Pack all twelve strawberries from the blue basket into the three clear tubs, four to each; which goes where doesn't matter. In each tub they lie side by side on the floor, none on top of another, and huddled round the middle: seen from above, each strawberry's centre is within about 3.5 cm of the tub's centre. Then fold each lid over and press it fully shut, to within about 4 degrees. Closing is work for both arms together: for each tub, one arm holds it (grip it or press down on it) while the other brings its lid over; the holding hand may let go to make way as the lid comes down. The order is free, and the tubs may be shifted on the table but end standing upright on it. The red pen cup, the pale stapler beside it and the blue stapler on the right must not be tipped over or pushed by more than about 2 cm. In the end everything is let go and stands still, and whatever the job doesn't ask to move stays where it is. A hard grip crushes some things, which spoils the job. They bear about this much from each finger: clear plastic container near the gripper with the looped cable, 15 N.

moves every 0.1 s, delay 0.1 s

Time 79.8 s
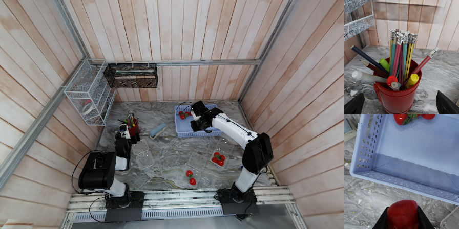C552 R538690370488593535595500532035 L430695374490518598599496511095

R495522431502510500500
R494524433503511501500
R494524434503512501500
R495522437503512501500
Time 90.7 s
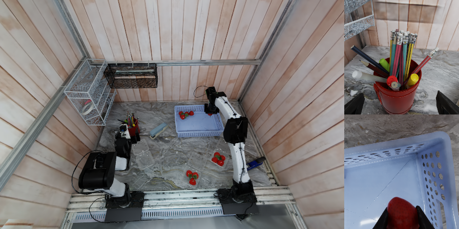C552 R571705416511595529599493488034 L430695374490518598599496511095

R461471424501485499500
R462478429502485500500
R463486431503486500500
R463490429503486500500
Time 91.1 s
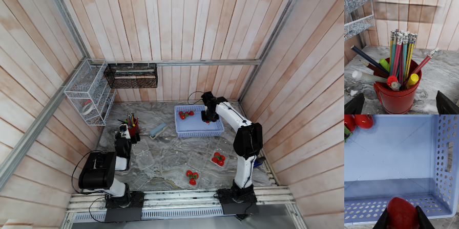C552 R559693388506596528600492505035 L430695374490518598599496511095

R463501428503487500500
R463509428503488501500
R465518429502489501500
R466521430502490501500
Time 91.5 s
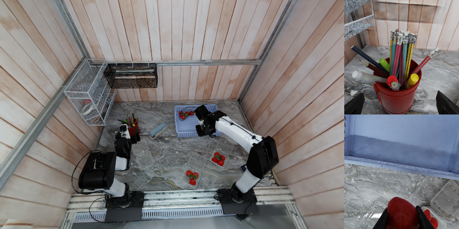C552 R547693361501596529597492524035 L430695374490518598599496511095

R466522431503491501500
R466522430503492501500
R467522432503493501500
R468522434503495502500
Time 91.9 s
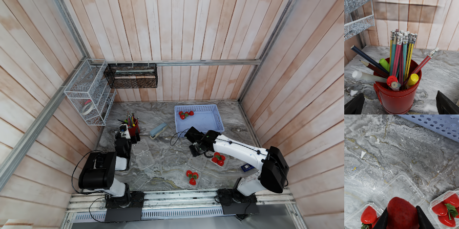C552 R535700335496596528590492542035 L430695374490518598599496511095

R473520442503497502500
R476518448503498502500
R482514461503500502500
R486513469503501501500
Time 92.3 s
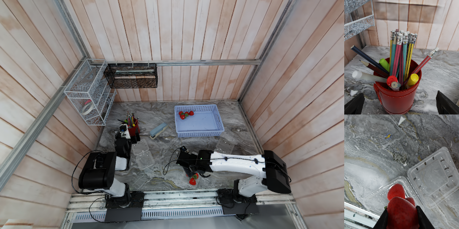C552 R525705314491596527584493553035 L430695374490518598599496511095

R492513481502503499500
R496514487502503498500
R500511495502504498500
R502508499502503498500
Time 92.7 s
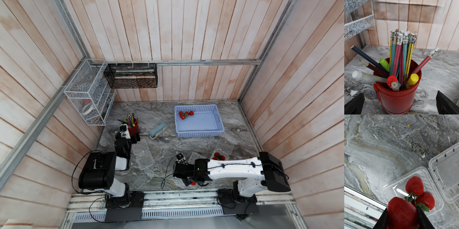C552 R521707306488595527584495555035 L430695374490518598599496511095

R503508501502503498500
R503508501502502498500
R504508501502502497500
R504508501502502497500
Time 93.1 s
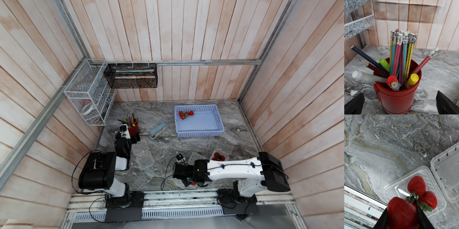C552 R521707305488595528584495554035 L430695374490518598599496511095

R504507501502502497500
R503504501
hold
hold
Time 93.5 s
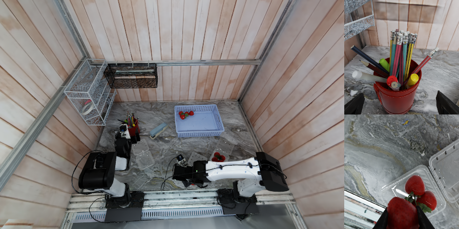C552 R522709306490595529585493552035 L430695374490518598599496511095

hold
hold
hold
R500506500 L501499494498502500500
R500511500 L501498489495503501500
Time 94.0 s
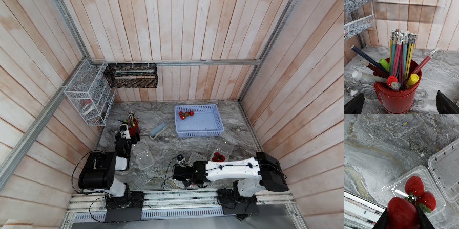C552 R522709306491595530585492552035 L430695374490518598599496511095

R500520500 L502495472488508502500
R498525501 L503497457480512503500
R496521501 L488502443471510502460
R494515502 L477515435462506500460
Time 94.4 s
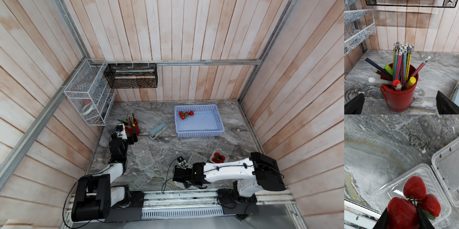C552 R523716305493595529585490552035 L428685366493518598600499507086

R492506502500499504500 L465525443460499497460
R493502502500499503500 L462526448462494495470
R496500502 L469526457468494493478
R498500501 L479522466475496493493
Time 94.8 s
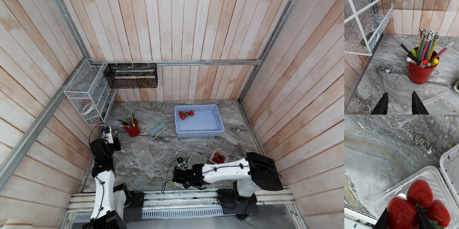C552 R522718306491595530585492552035 L413682352484542590599502517029

R499500501500500501514 L490517476482498494500
R499500501500500500508 L494510483488500496500
R500494501 L501505490493502498500
R500487501 L502501495496502499500
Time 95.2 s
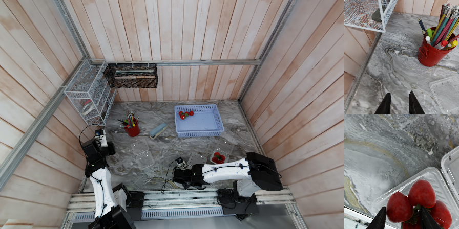C552 R522719306490595530585492552045 L407686345482557580597500522026

R500471506500500500511 L503497498
R498454511500500501511 L503495500
R498452537502500503506 L502495500
R502458559502500504500 L502495501
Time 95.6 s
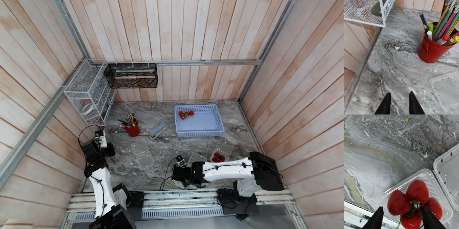C552 R521712308490595530585492551053 L407687343483560578597499522026

R506472575503499502500 L502496501
R503477577502496502500 L502498500
R496478577503493503500
R492480578503493504500
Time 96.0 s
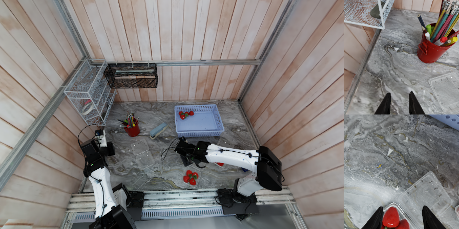C552 R524703330491594534589492545053 L408686343483559579598500521026

R490480579503492506500
R489480580503493506500
R488483582504493507500
R489488582504494507500
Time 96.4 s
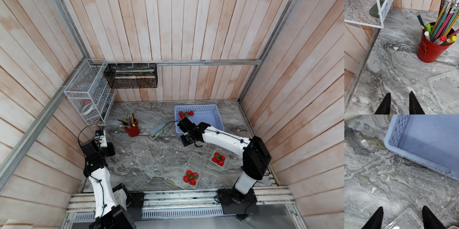C552 R524699356489592537590493544053 L408686343484560579598499521026

R490499581504494507500
R490507581504495507500
R490515578504495507500
R490519575505495507500
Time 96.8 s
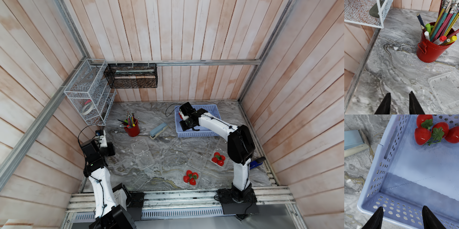C552 R523700384486591540590495543053 L408686343484560579598499521026

R490517566505495507500
R490514560505496507500
R490508549505496507500
R490505541505497506500
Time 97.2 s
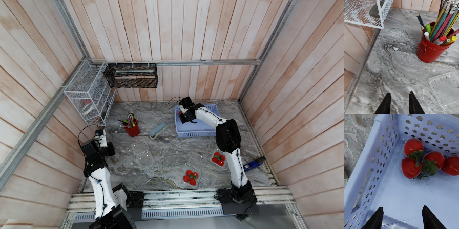C552 R523709405483590541590497544053 L408686343484560579598499521026

R492501528503497505500
R492499521503497505500
R494498512501497504500
R495497507501497503500
